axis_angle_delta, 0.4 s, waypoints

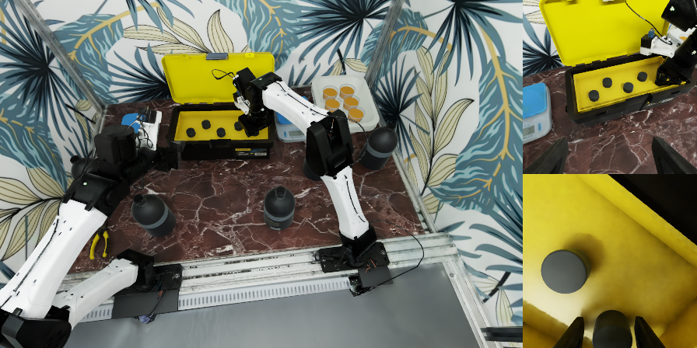R 434 -51 116, 22 13 -97, 51 -86 0, 43. L 288 185 277, 82 -33 -47, -38 -93 0, 74. Camera -181 -28 852, 51 -4 -86, -10 -99 -2

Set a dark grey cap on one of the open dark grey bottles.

right position: -0.2 -0.2 0.4; rotation: 0.29 -0.89 -0.34 0.5; gripper: 4.4
